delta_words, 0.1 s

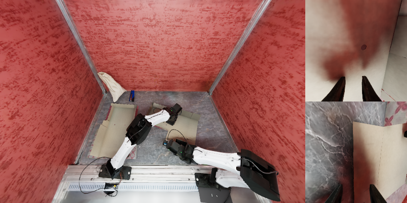R 191 775 229, 6 82 57, 30 -56 77, 40. L 185 779 430, 31 90 30, 46 -42 78, 25. Camera 800, 1 77 63, 100 -1 0

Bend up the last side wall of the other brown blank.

R right 5 away 1 tipaway 0 open 1 L right 2 down 30 near 2 tipnear 1 cw 1 tipleft 1 close 1
